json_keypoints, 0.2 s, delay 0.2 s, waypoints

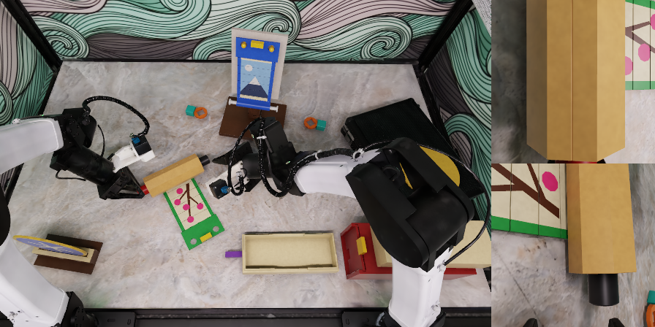R 353 48 38, 23 77 -59, 62 35 70, 43. L 295 241 33, -9 -55 -83, -79 -47 39, 24. Camera 11 -5 708, 47 -1 -88, 0 -100 1
{"right": {"points": [325.2, -44.8, 108.9, 333.1, 36.8, 15.8, 372.3, 58.9, 59.7]}, "left": {"points": [305.9, 306.5, 132.9, 277.6, 230.8, 41.6, 312.1, 251.3, 24.3]}}

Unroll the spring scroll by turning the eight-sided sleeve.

{"right": {"points": [326.0, -42.4, 121.1, 339.5, 41.9, 30.9, 376.2, 62.8, 78.5]}, "left": {"points": [319.0, 319.8, 117.1, 275.2, 234.1, 44.7, 287.8, 241.5, 31.0]}}
